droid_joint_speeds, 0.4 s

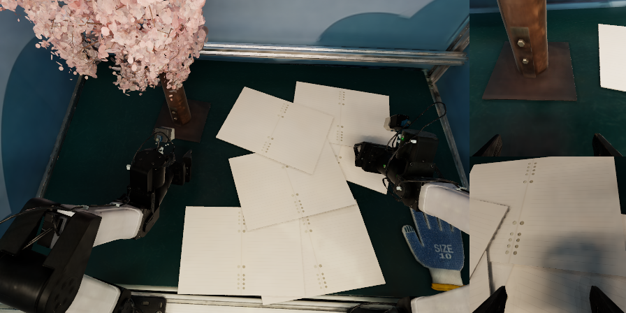R joints -2 96 42 12 -6 8, 421 -297 55, 75 9 -66, -3 -98 -18, 74. L joints -14 93 24 42 -5 -4, 383 228 59, 88 -12 -46, -13 -99 0, 78. Camera 5 54 781, 46 2 -89, 5 -100 1

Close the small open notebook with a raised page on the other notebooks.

[0.12, 0.24, 0.65, -0.77, 0.01, 0.18, 0.35, -0.23, 0.17, 0.51, -0.56, 0.07, 0.02, 0.25]
